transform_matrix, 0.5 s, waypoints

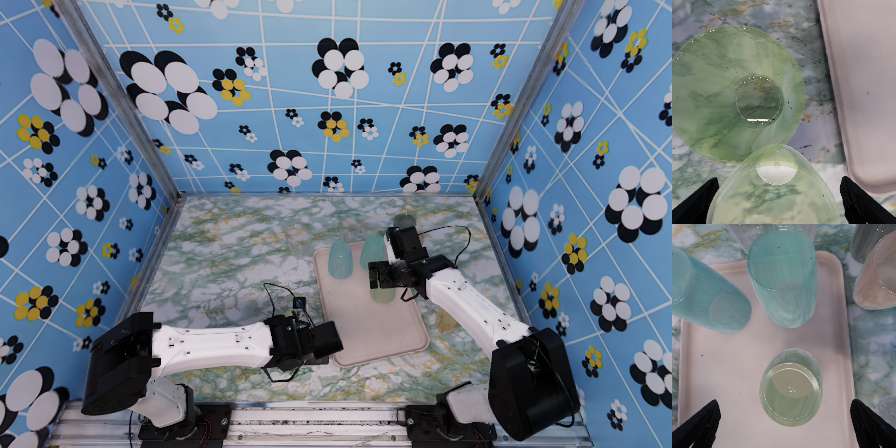R 327 -183 130, 49 18 -85, 16 -98 -11, 91. L 154 39 71, 38 -1 -92, 2 -100 2, 85. Camera -112 -50 876, 63 1 -77, 0 -100 -1
right matrix: 0.856 0.163 0.491 0.327 0.085 -0.980 0.178 -0.183 0.510 -0.111 -0.853 0.130; gripper: 0.091
left matrix: 0.923 0.021 0.383 0.154 0.028 -1.000 -0.014 0.039 0.383 0.024 -0.924 0.071; gripper: 0.085

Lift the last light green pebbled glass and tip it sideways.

right matrix: 0.881 0.121 0.458 0.320 -0.154 -0.841 0.519 -0.170 0.448 -0.528 -0.722 0.177
left matrix: 0.929 0.013 0.370 0.154 0.017 -1.000 -0.007 0.042 0.370 0.013 -0.929 0.065; gripper: 0.030
